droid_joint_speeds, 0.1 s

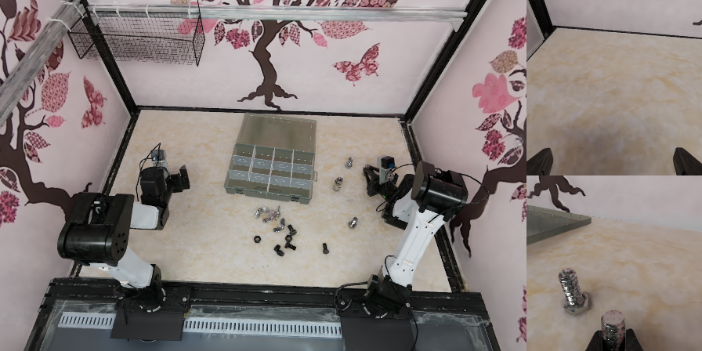R joints -22 130 41 71 -44 -13, 447 -366 32, 90 37 -22, 38 -92 -1, 15. L joints 0 89 21 46 -6 -4, 387 321 93, 91 10 -39, 12 -99 1, 88. Camera -161 0 897, 55 1 -83, 3 -100 0

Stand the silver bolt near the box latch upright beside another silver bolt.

[-0.01, 0.02, 0.01, 0.08, -0.03, 0.01, 0.86, 0.00, 0.00, 0.00, 0.00, 0.00, 0.00, 0.00]
